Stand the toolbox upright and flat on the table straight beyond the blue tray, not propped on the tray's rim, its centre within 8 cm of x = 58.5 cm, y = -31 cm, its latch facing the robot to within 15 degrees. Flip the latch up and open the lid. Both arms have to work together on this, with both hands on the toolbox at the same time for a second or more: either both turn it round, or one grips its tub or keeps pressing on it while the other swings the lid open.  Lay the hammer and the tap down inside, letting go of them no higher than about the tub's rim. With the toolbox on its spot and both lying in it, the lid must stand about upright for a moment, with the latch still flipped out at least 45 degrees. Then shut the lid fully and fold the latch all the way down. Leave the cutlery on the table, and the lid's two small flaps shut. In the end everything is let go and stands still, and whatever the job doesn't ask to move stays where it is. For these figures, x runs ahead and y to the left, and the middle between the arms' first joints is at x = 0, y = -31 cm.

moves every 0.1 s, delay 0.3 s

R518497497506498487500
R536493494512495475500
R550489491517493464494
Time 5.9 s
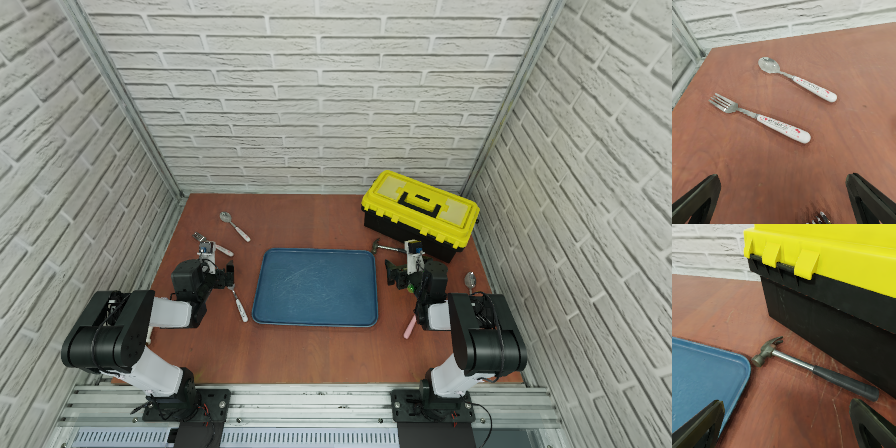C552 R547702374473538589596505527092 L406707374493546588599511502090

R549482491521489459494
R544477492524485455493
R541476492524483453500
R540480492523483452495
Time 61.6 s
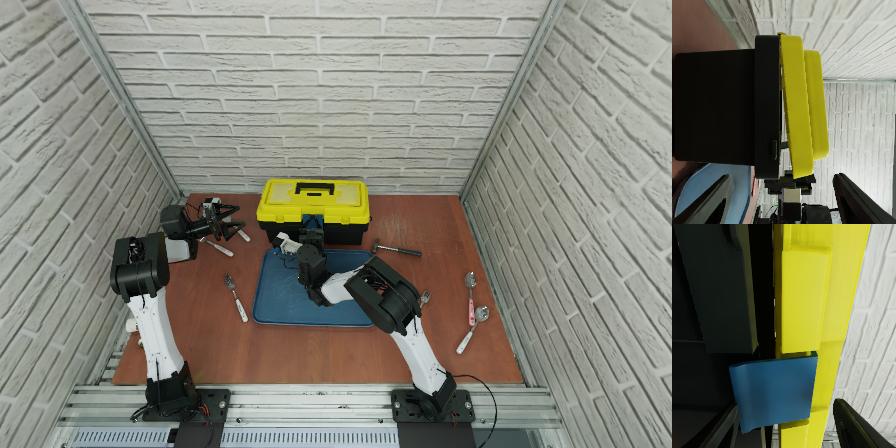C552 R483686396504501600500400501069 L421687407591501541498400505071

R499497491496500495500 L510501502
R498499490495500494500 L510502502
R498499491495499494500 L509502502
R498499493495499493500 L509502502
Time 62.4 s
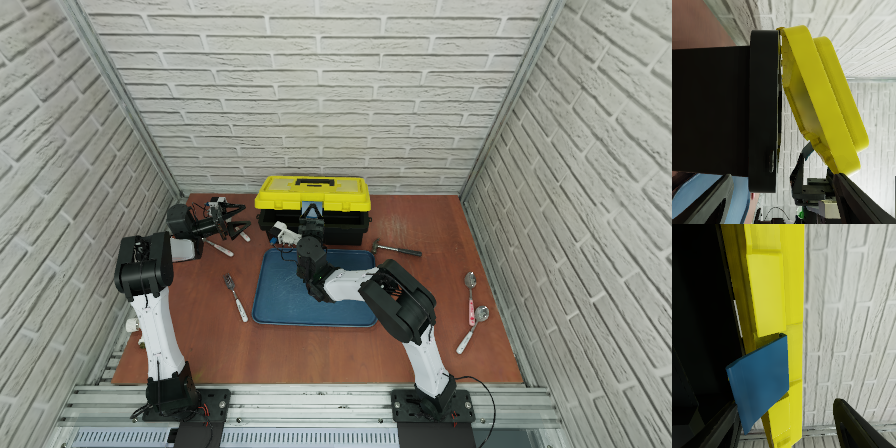C552 R483669394504499600505400499069 L426686408592501540499400505071

R501513509478499491500 L507503503
R502526508476498489500 L506503503
R501532506476498488500 L506503503
R502529506478499489500 L506504503
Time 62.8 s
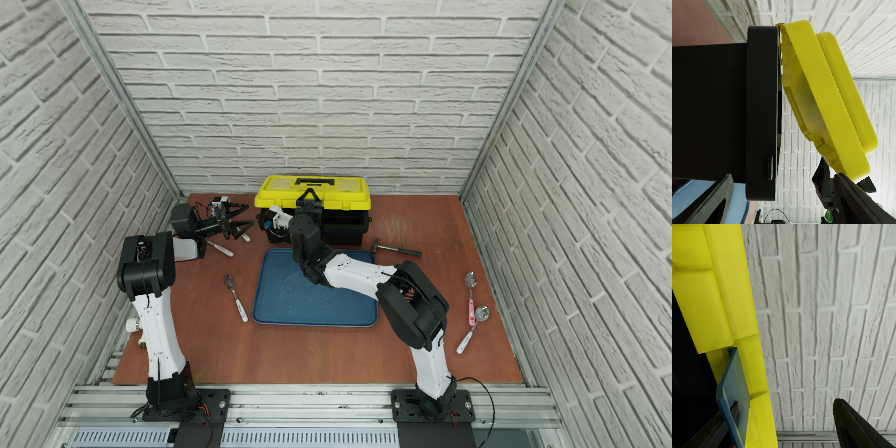C552 R482657397503508600509401507069 L428686408592501540499400505071

R502527505480499490500 L506504502
R502529504482499491500 L506504502
R501530504483500491500 L506504503
R501530505484500491500 L506504503
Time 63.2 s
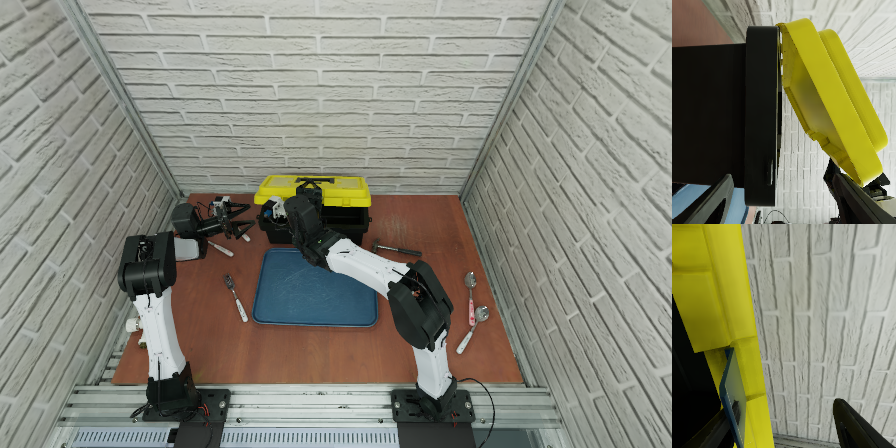C552 R482654399501522598506403522069 L429686408591501540499400505071

R500532506484500491500 L506504503
R499535507484500491500 L506505503
R499538505485500491500 L505505502
R499541503487500491500 L504505502
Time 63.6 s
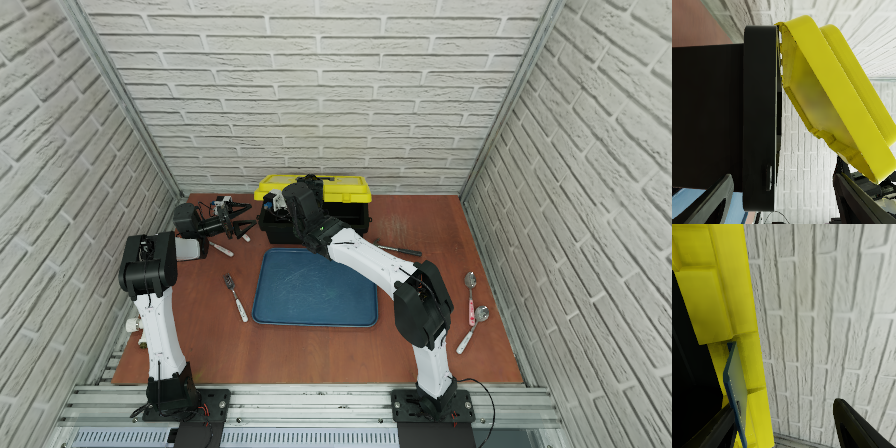C552 R482651400501528596507404528069 L430686408591501540499400504071

R499542501489500491500 L503505502
R498542502490500491500 L503505502
R498542502490500490500 L503505502
R499542502490500490500 L502505501
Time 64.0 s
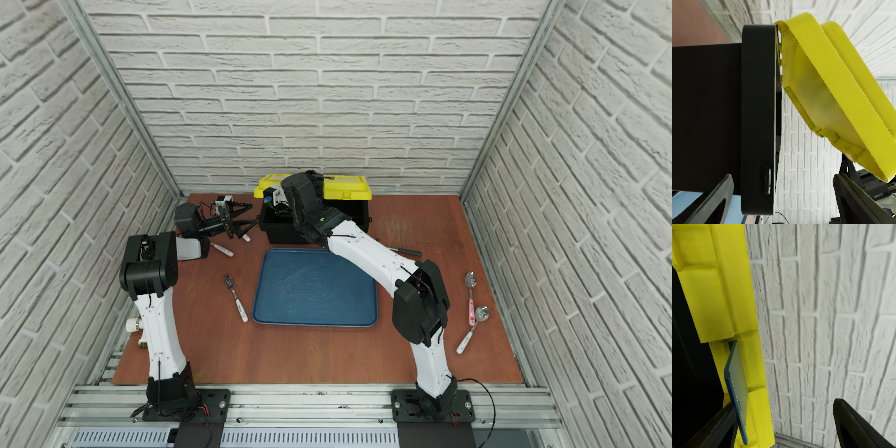C552 R482649401501532595507405531069 L431686409591501540499400504071

R499541501490500491500 L501506501
R500534500492500492500 L500505500
R501521499495500495500 L500503500
R502509499498500497500
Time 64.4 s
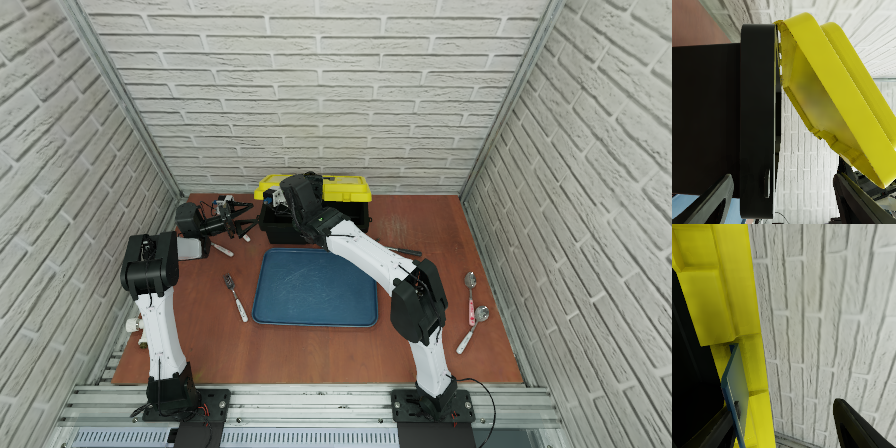C552 R482656401502537593503407537069 L432687409592501540499400505071

R502502499
R502502499
R502502499
R502501499
